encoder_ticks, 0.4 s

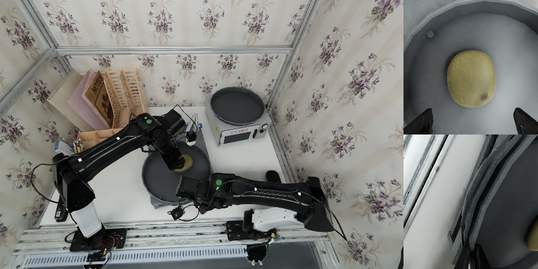R joints 73 67 55 -60 15 -50, 103 -83 144, 35 21 -91, 77 49 41, 5. L joints -49 105 103 -73 6 16, 248 -7 193, 10 -25 -96, -91 -42 1, 86. Camera -151 -71 844, 62 -6 -78, -7 -100 2
2884,2815,2672,1364,2222,1485,5,1489,3247,3223,1216,2115,2228,86

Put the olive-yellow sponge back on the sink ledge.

2884,2815,2672,1364,2222,1485,0,1479,3266,3177,1288,2101,2189,87
